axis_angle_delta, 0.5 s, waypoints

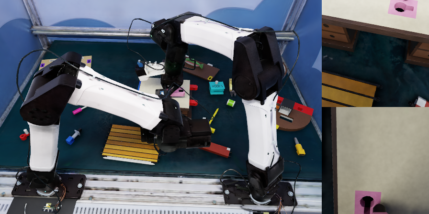R 300 -36 122, 0 13 -99, 100 2 0, 21. L 170 -18 91, 74 11 -66, 15 -99 0, 87. Camera -296 -34 686, 67 3 -74, 4 -100 0

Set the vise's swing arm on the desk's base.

right position: 0.0 0.2 0.3; rotation: 0.78 -0.55 0.28 0.6; gripper: 0.0
left position: 1.8 -1.9 1.4; rotation: 0.44 -0.89 -0.07 7.8; gripper: 8.7
